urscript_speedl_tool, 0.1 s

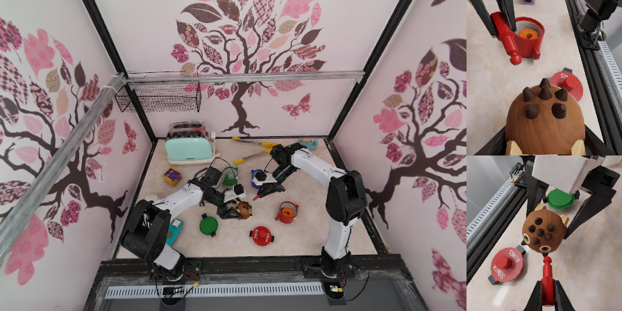R 112 716 391, -65 64 -41, -45 12 89, 14. L 16 761 343, 80 57 -17, -4 -22 -97, 64. Camera 879, -1 76 65, 100 1 0

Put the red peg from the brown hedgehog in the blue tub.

speedl(in_tool([-0.003, -0.003, 0.003, 0.03, 0.00, -0.01]), a=5) # right
rq_move(255) # right
speedl(in_tool([-0.002, 0.000, -0.003, -0.01, -0.03, -0.02]), a=5) # left
rq_move(193) # left
